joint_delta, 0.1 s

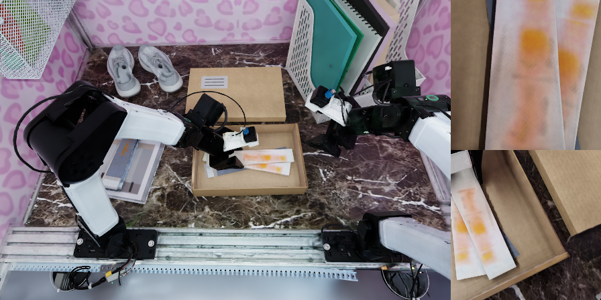R joints 4 62 45 -43 -35 -56, 250 -189 163, 37 60 -71, 91 -40 14, 89. L joints -40 105 48 -4 28 40, 242 -2 21, 3 -64 -77, -100 -5 1, 52. Camera -119 1 713, 49 5 -87, 2 -100 -4

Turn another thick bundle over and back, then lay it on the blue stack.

R500500500500500500501 L501500500500500501492
